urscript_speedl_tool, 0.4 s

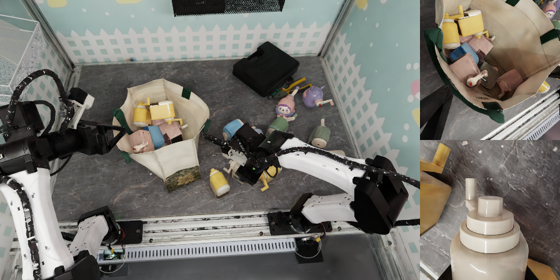R 125 811 325, -16 98 10, 56 1 83, 47. L -255 566 347, 57 52 63, 82 -42 -40, 94. Camera 873, 0 87 49, 100 0 0

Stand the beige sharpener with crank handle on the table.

speedl(in_tool([-0.001, 0.000, 0.010, 0.00, 0.00, 0.00]), a=5) # right
rq_move(243) # right
speedl(in_tool([0.000, -0.001, 0.000, 0.01, 0.00, 0.00]), a=5) # left
rq_move(0) # left
